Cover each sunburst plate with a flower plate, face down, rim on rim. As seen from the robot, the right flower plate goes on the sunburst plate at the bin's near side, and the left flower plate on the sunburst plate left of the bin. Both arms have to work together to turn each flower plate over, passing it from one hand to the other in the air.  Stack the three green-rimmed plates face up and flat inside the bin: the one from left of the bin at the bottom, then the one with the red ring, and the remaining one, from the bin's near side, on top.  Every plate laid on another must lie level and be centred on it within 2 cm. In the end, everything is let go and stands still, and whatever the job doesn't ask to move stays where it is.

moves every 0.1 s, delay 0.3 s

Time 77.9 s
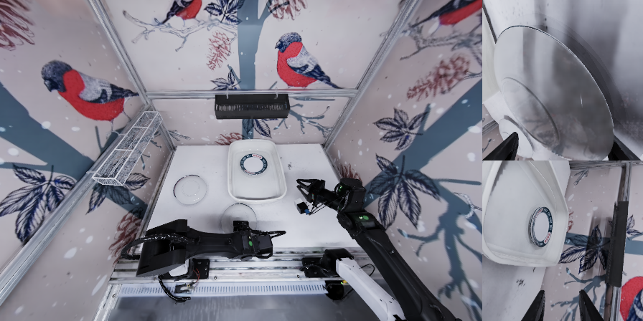C550 R562642334439535571477406527040 L497691298487582556499557418083

L495481480
L484473485496499505500
L474467489494498509500
L465467505489494508500
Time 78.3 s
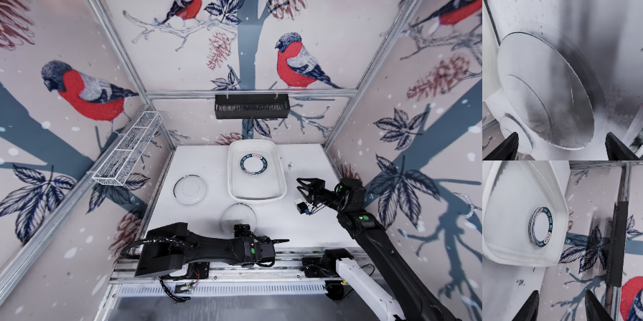C550 R562642334439535571477406527046 L499688293489581558499558418083

L460473519484491506500
R491501503 L450483534482487504500
R483503506499500499500 L447489539481487503500
R467506511498501498500 L446494540482488502500
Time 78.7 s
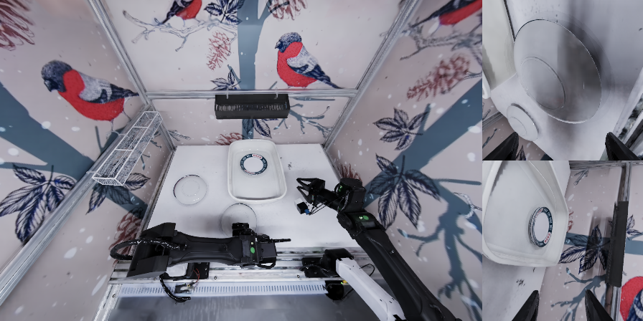C550 R562642334439535571477406527046 L495678294484582555502556417083

R459510517497504498500 L449495540483490500500
R447510517498507498500 L452496540484491497500
R442506518499509498500 L455495541485491493500
R436503514500509497500 L456498542487492491500
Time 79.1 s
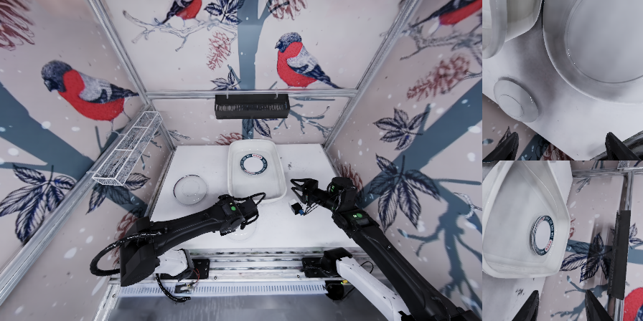C550 R554645334436539567474408528046 L476673311470587538523546414083

R433498514501509498500 L457502543487492490500
R431498512501508497500 L457505543489493488500
R430502511500507496500 L458504545490494487500
R430505510500506495500 L459504545493494486500
